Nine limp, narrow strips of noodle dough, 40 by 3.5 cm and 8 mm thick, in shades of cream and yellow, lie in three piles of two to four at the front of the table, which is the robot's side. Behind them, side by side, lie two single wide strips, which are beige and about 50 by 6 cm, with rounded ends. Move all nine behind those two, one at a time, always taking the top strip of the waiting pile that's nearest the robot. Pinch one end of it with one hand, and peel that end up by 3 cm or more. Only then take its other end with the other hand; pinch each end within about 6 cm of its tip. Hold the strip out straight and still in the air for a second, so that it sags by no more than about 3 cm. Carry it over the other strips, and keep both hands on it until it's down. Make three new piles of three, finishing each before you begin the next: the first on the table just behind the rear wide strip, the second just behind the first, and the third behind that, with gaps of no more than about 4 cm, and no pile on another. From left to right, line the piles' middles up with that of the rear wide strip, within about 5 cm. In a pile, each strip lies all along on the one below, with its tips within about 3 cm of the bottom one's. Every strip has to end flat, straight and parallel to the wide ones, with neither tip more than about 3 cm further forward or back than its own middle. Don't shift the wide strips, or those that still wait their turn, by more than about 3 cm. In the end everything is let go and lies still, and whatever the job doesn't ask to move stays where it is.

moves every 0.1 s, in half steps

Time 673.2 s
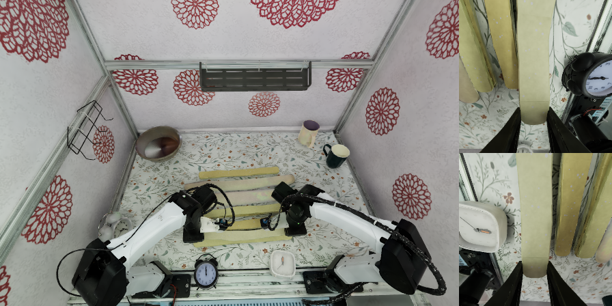C551 R558705321501600499493501600035 L471704316501600499507499400035

R511486499 L486500492497502505490
R511486499 L487500493497502505490
R511488499 L489500493
R508492500 L493500496
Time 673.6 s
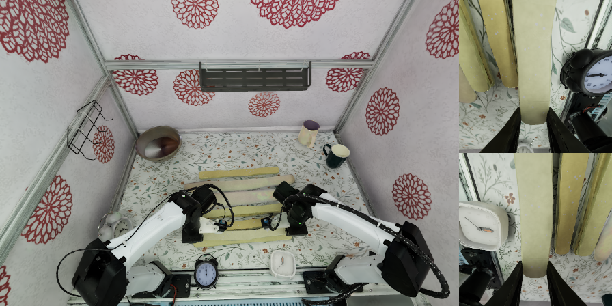C551 R558703321499600499494501600035 L470704315500600498505498400035

R508498500 L495500497
R506500500 L494500498
R506500500 L494500498
R506502500 L496500499
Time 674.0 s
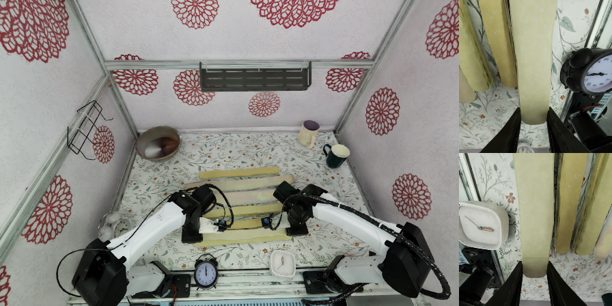C551 R558703321499600500494500600035 L470704315500600498505498400035

R506502500 L496500499
R506502500 L497500497
R506502500 L497500497
R506500500
R506500500
R506500500
R504502501
R504502501
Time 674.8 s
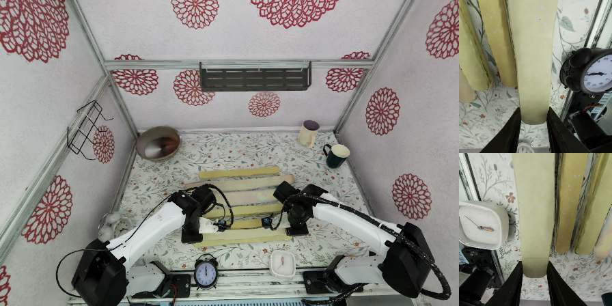C551 R558703321500600500494500600035 L469704315500600498505498400035

R504502499
R504502499
R504502499
R504502499
R502502515 L500500516502500501490
R500502531502500501490 L500502531504500501490
R499502566 L501502568506500500490
R498504595504498499490 L499506597506500502490
R498506626504496499490 L497506629508502502490
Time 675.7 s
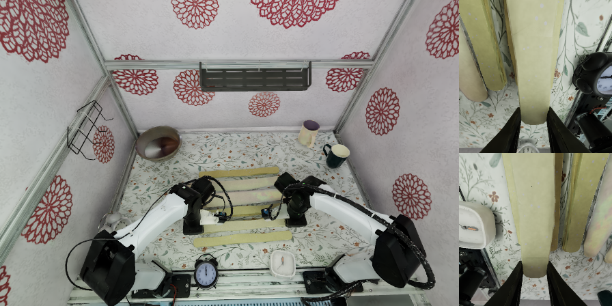C551 R559702331499600500497500600035 L470704324501600498508498400035

R500506643507494498490 L495506647508506502490
R501506655509492498490 L493506660510506503490
R500506659509492498490 L490508663511508505490
R502508658509492498490 L489510660511508505490
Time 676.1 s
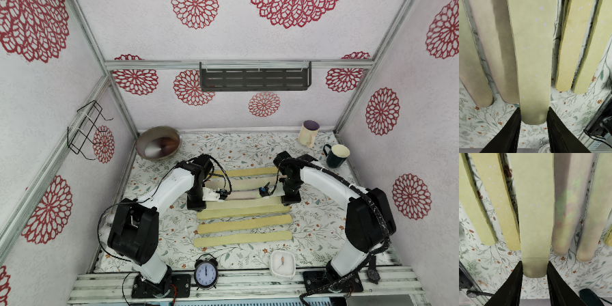C551 R559703354500600502497498600035 L470704348501600500509500400035

R503508656506492500490 L488510658509506504490
R502510651504492499490 L486510658507506504490
R502510649502492501490 L484510655507504506490
R502514643502492501490 L484512649507504506490
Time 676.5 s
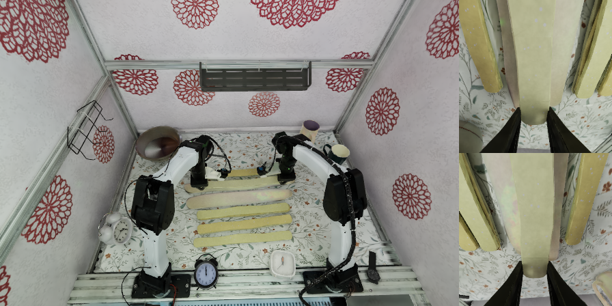C551 R560703380501600505496495600035 L471704373500600503508503400035

R501516637502494501490 L485516645507504506490
R499536615 L487536623503504503490
R496558596499496504490 L485556604
R495576557495496505490 L485574564
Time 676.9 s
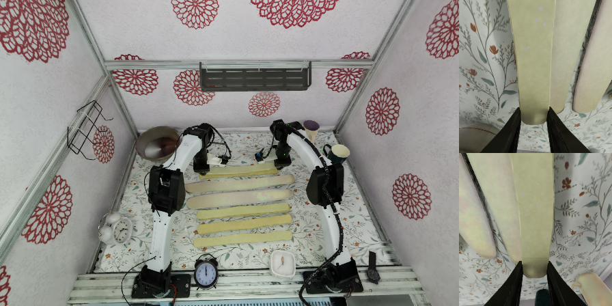C551 R560706399502600507494493600035 L471708391499600505507505400035

R493582533493496504490 L487580540496502501490
R493566519494498507490 L488566524496502499490
R492550521498498508490 L488552524499500498490
R492532521502500509490 L489538526
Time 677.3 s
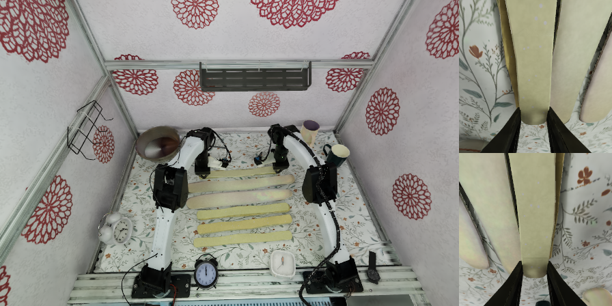C551 R560714399504600502493498600035 L471715391498600499506499400035

R492526523504500509490 L487528528
R492524523504500509490 L487524528505500497490
R494524523504500507490 L489524528505500497490
R494524523504500507490 L487524528507498498490
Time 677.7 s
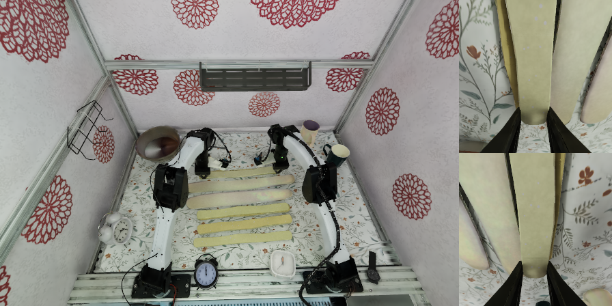C551 R560714399503600502493499600035 L471716391498600499505499400035

R494524523504500507490 L487524528505498497490
R494520521504500507490 L490520524
R495512517502500507490 L494514517
R498502514 L497506510
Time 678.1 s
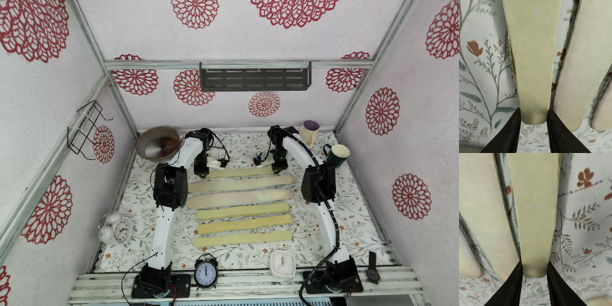C551 R559718401500600502493498600035 L469718394500600501506501400035

R500498508 L498500506
R499498502
hold
hold
